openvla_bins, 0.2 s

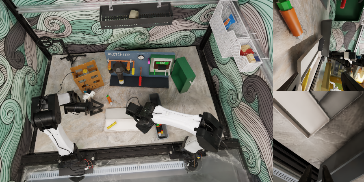R 51 193 910, 1 43 90, 66 -68 32, 16. L -212 101 986, 97 6 25, 25 -45 -86, 71. Camera 992, -1 -46 -89

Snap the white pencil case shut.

116 130 133 128 115 103 42 128 128 128 128 128 128 192
